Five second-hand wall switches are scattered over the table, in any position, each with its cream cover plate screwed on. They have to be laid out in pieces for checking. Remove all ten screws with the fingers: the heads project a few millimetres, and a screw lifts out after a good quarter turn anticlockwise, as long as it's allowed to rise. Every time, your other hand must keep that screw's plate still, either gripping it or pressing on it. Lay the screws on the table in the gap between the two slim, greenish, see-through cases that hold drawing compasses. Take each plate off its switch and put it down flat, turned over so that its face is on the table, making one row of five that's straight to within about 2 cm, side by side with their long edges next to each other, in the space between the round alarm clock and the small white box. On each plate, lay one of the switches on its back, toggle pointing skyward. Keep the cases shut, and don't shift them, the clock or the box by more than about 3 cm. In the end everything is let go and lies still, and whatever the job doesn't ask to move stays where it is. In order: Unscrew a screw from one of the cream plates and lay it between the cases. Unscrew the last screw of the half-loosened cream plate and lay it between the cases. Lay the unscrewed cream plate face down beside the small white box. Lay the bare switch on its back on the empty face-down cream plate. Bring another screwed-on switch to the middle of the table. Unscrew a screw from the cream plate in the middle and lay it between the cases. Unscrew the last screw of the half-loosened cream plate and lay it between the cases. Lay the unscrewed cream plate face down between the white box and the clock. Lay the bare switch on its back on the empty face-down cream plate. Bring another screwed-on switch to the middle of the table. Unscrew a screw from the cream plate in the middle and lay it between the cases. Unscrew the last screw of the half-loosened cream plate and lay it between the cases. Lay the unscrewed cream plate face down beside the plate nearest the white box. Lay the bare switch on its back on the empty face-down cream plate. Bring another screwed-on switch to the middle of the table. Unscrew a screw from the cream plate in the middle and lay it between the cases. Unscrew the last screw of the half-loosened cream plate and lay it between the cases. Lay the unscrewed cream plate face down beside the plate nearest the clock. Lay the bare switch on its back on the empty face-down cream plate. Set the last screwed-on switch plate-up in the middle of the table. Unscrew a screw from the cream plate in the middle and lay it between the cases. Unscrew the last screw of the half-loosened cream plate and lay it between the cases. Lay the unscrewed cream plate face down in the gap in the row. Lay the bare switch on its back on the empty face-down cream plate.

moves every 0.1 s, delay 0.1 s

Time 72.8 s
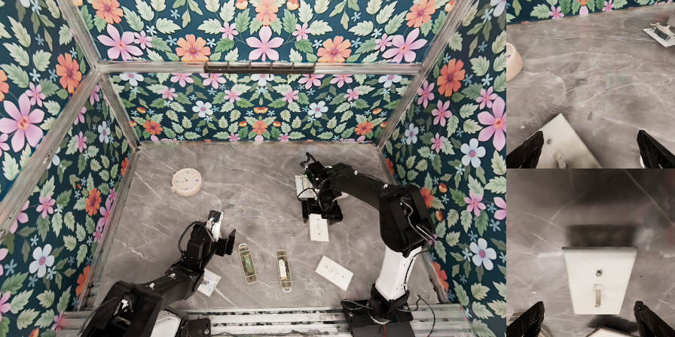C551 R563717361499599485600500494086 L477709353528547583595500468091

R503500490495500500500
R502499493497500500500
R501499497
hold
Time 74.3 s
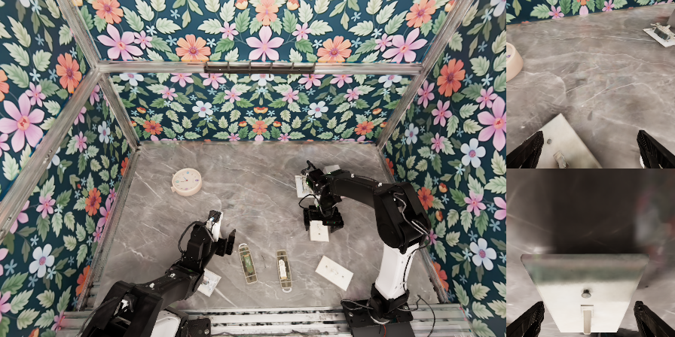C551 R565725357499598479600499494086 L477709353528547583595500468091

R499503504
R499501505
R499501505
R499501505
R499501505
R499501505
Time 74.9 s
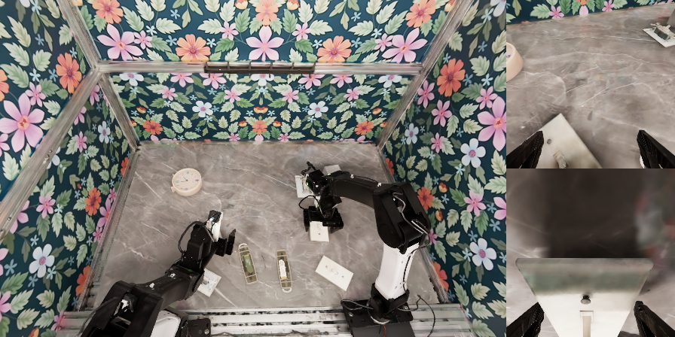C551 R565725357499598479600500494086 L477709353528547583595500468091

R499501504502500500487
R499501503502500500487
R500500502501500500460
R501500501501500500460
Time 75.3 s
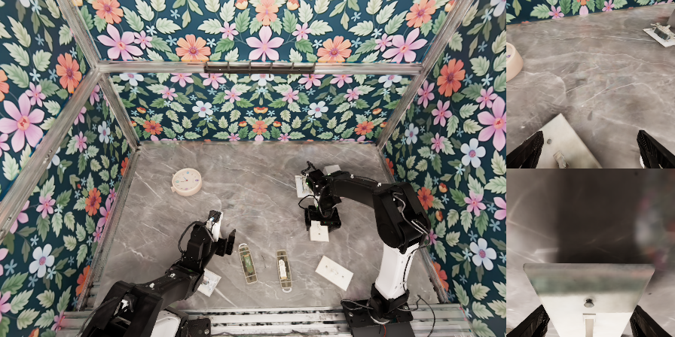C551 R565726358498598481600500494067 L477709353528547583595500468091

R501492501501500499460
R501484500500500499460
R496477501500493499460
R490471502501485500490
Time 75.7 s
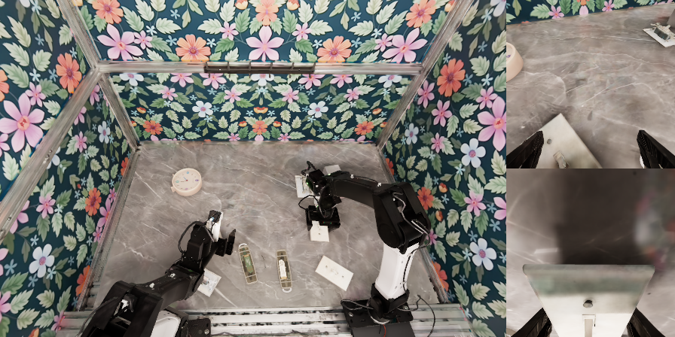C551 R565725358500598480600499495066 L477709353528547583595500468091

R482473504501478501490
R478478501501474501490
R476484500499473500490
R476490499498473499490
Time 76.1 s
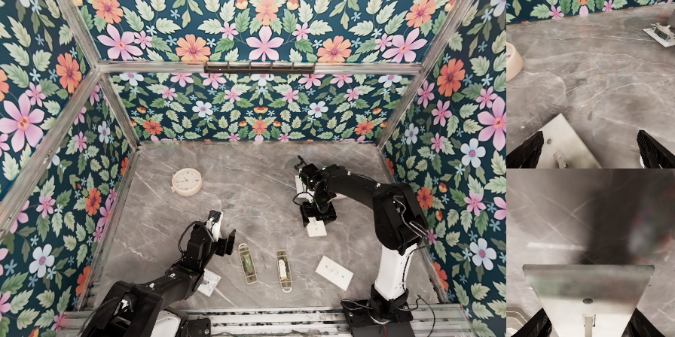C551 R559718360501599484599501515066 L477709353528547583595500468091

R476496500498473498490
R477497500498473498490
R477497501498473498490
R476497502498473499490
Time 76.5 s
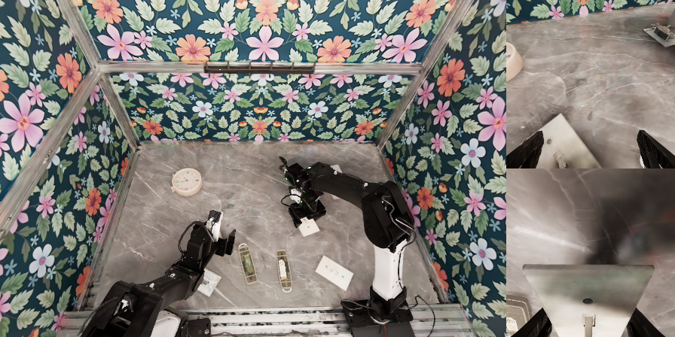C551 R549717361507599485590501544066 L477709353528547583595500468091

R476497501498473499490
R476498500498473499490
R476498500498473498490
R476498501499473498490
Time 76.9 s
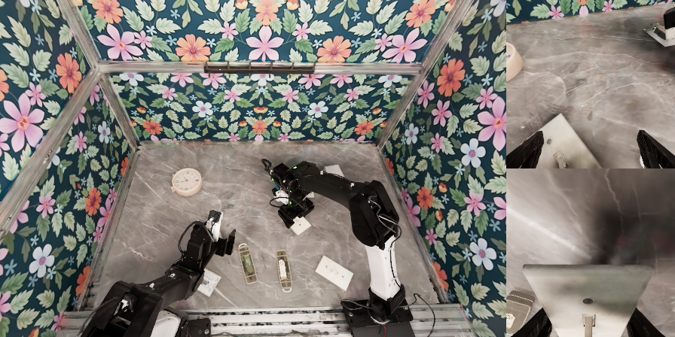C551 R541718363510599487575501566066 L477709353528547583595500468091

R476498501499473498490
R477499501498472498490
R477500501498472498490
R477502501498472498490
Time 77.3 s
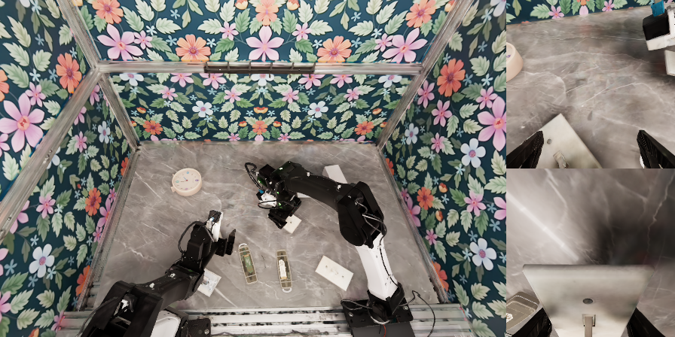C551 R533718364513599491557500582066 L477709353528547583595500468091

R478505499498473498490
R480506499498474498490
R486505499498480498490
R491506499498483498490
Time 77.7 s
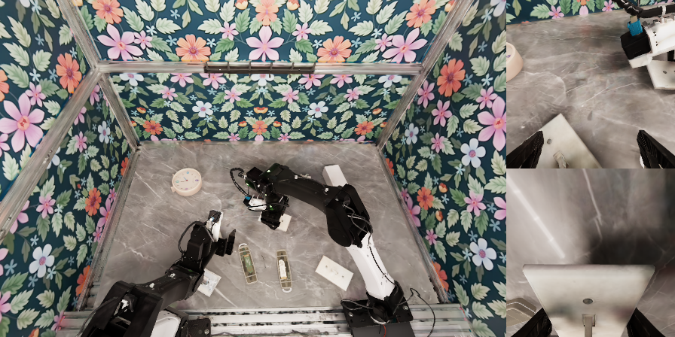C551 R525720365515599495534500594066 L477709353528547583595500468091

R495507499498486499490
R496508499499487499490
R494509499499489499490
R494508499499492499490
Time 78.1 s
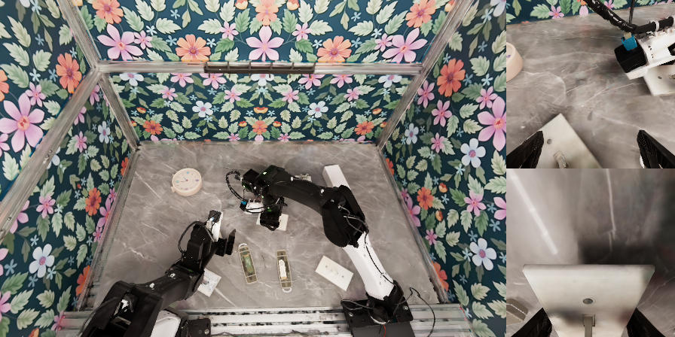C551 R524722365517599496521500598066 L477709353528547583595500468091

R496510498499494499490
R497510499499497500490
R497509500
R498509498
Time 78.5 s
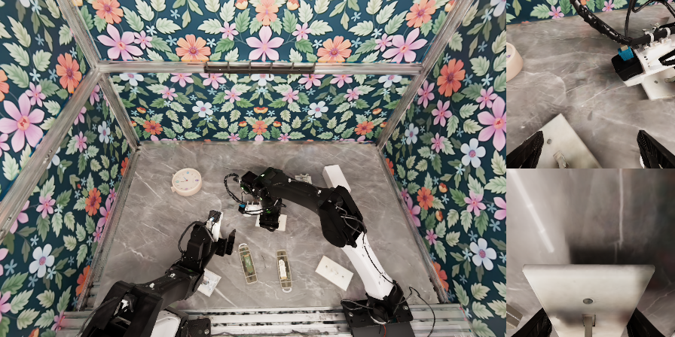C551 R523724365517598497516500599066 L477709353528547583595500468091

R499507497
R499506497
R499505497
R499505497
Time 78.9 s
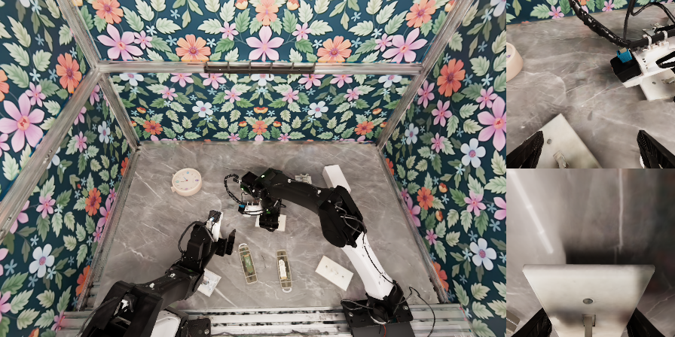C551 R523725365517599497516500599066 L477709353528547583595500468091

R500505497
R499504497
R499502497
R499501498
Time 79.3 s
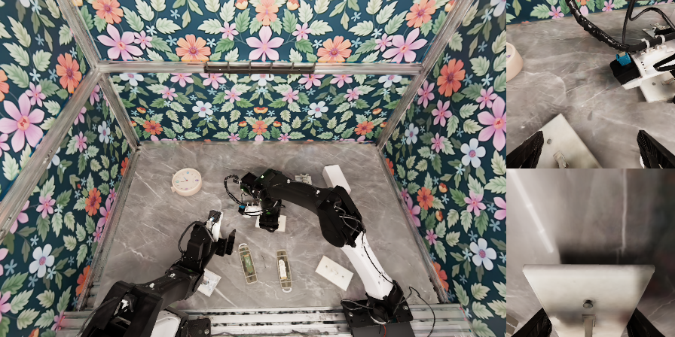C551 R523726365518598497516500599066 L477709353528547583595500468091

hold
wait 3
R499500499500500500514
R500499499
R500498499500500500520
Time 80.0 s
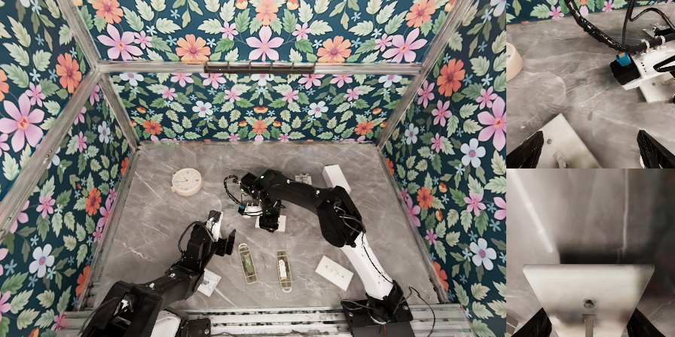C551 R523726365518598497515500599078 L477709353528547583595500468091

R500497500500500500508
R501487501500500500505
R501477501
R501471502
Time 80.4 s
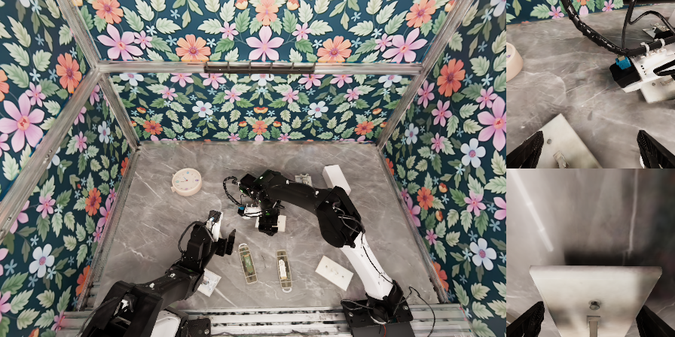C551 R523725364518598496515501599087 L477709353528547583595500468091

R501470501
R503475500
R503479499
R503480500501503502500
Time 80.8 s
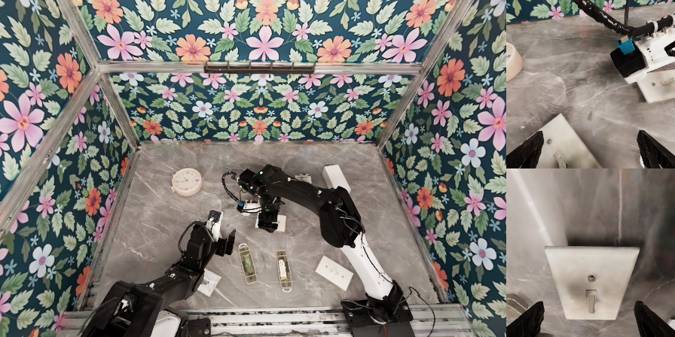C551 R522719365519598496515501599087 L477709353528547583595500468091

R503480501502505504500
R504480502504511508500
R506478503506517512500
R505475505508521516500
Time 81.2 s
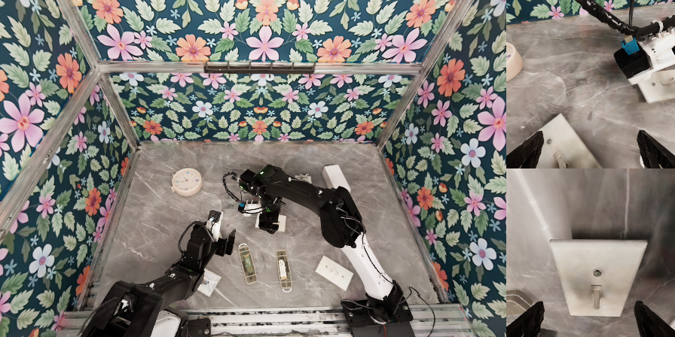C551 R524720363519598494517503598087 L477709353528547583595500468091

R502473511511523520500
R498479514511522519500
R496485514510520518500
R492492513508514514460 L509500505501500499500
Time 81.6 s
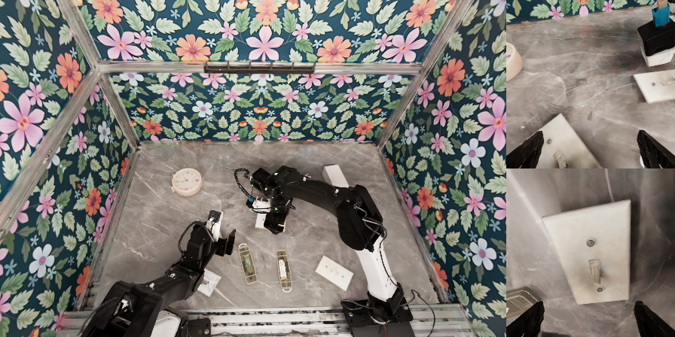C551 R527717362508600497535501594087 L477709353528547583595500468091

R493496512507510511460 L518500509502500498500
R492492512506520509460 L530500516503500498500
R494487511506531508475 L535495524505498497500
R495484511505541507484 L538490529507496496500
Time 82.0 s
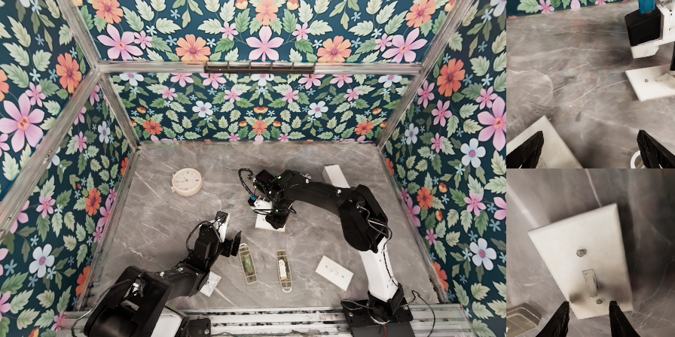C551 R527720362502600498546500589032 L484712354531550581594500465091

R497484509504535506500 L525488524507495496500
R498484508504539506500 L523491523507495496500
R498484508504541506500 L521495522506495496500
R498484508504542506500 L524499523505496497500
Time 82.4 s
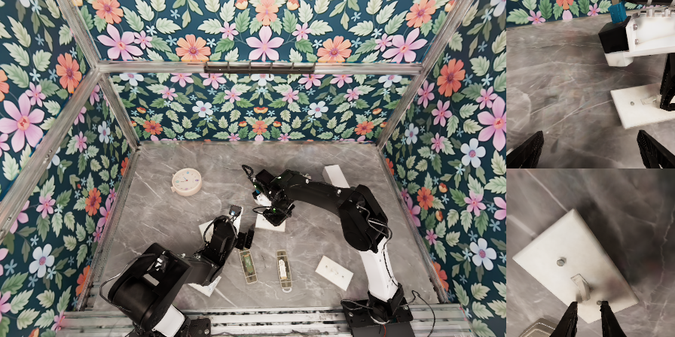C551 R526720363501600499572500569023 L494711361531545584594499466091

R498483508504536506500 L521498519504497497500
R498483508503537506500 L514498517505497497500
R499483508503538505500 L510500516504497497500
R499483508504537505500 L508504514503497497500
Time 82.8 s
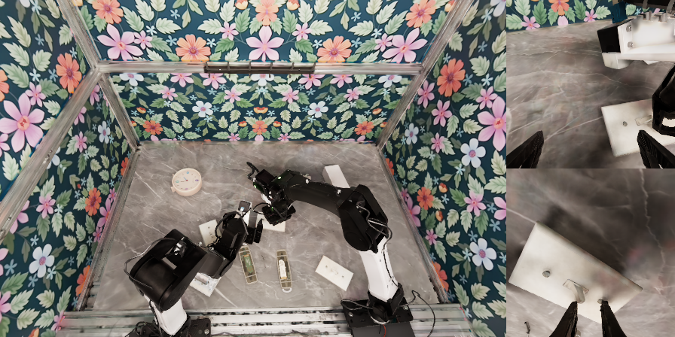C551 R526721363501600499593500538023 L501712366531542585594499467091

R499483509504534505500 L508503512503498497500
R499483509504529505500 L507500510504498497500
R499483509504533505500 L506500510503498498500
R500483509504538505500 L505501510503499498500
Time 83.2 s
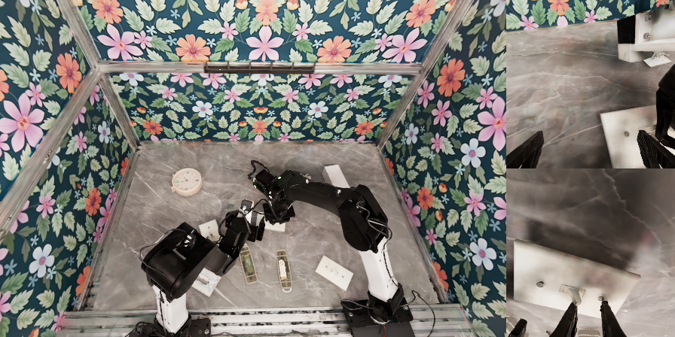C551 R526721362500600498599500514022 L502714369531541586594498467091

R500483509504543505500 L504503510
R500483510504538504500 L503504508
R500483510504547504500 L502502506
R500483510504558504500 L502500505
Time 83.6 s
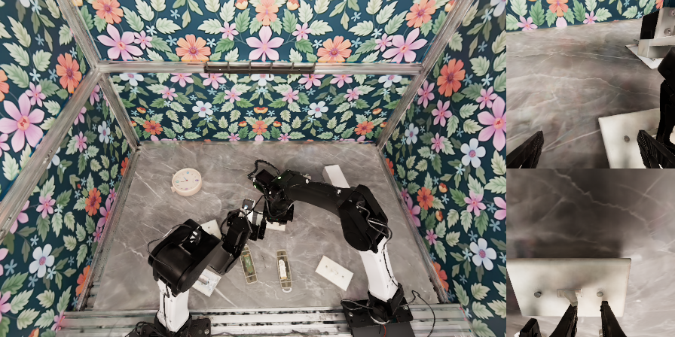C551 R526721362500600498598499480022 L503715370531540587595497468091

R499483511504568505500 L503499504
R497483512505573505500 L504500503
R497483512505555505500 L503500503
R498483512505536505500 L502501502
